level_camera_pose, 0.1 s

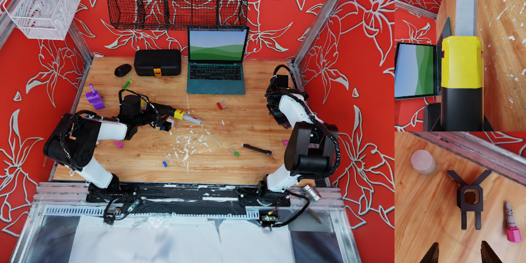R 373 776 475, 43 87 22, 42 2 -91, 44. L -124 783 506, 75 40 53, -14 88 -45, 33. Camera 869, 1 89 46, 100 -1 0
R593694369543587522542502409044 L469696377575540553486588455033

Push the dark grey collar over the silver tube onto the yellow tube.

R594692366546587519541498409044 L469696377575539553486588455021
